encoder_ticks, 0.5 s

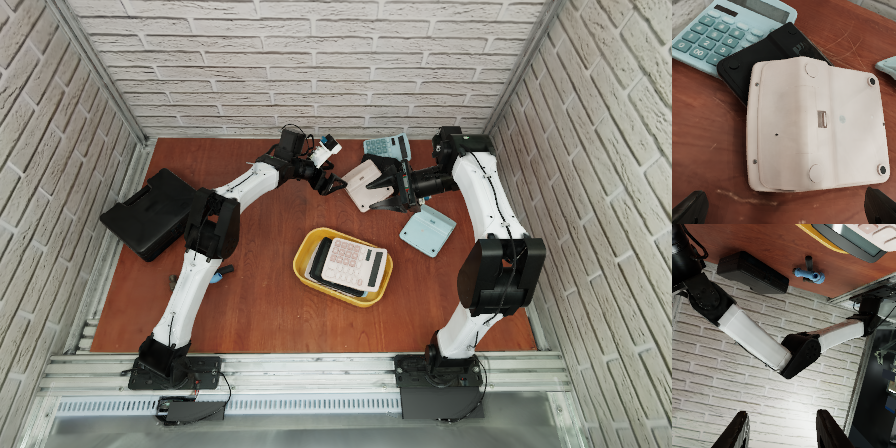R joints 1 99 94 -85 -66 73, 315 -146 281, -1 91 -41, -96 -13 -25, 43. L joints -25 153 128 -18 40 17, 543 -71 62, 23 -82 -53, -89 -39 21, 93. Camera -122 -48 911, 50 -2 -86, -1 -100 2
2058,3179,3121,1086,1301,2883,43,1764,3785,3501,1844,2501,2236,93

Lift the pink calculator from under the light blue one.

2123,3188,3157,1055,1375,3000,44,1754,3821,3547,1839,2493,2227,93
